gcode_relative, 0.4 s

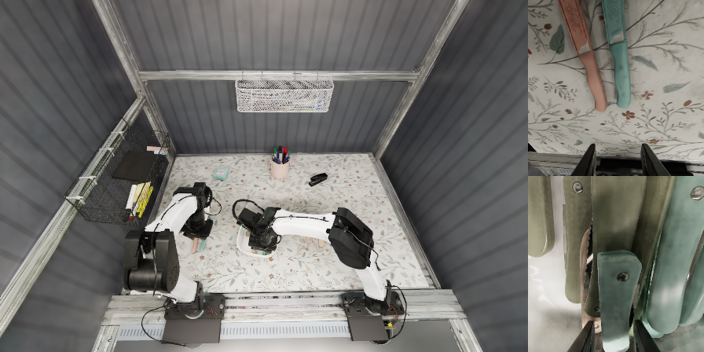R 201 80 38, 5 12 -99, -15 -98 -13, 30. L 220 318 91, -13 14 -98, -15 -98 -13, 36. Camera -129 68 880, 64 -1 -77, -2 -100 0

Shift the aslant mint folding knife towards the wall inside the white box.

T1 G91 G1 X0.9 Y1.6 Z5.3 A0.0 B0.0 C0.0 S0.0
T2 G91 G1 X0.0 Y0.0 Z0.0 A0.0 B0.0 C0.0 S36.4
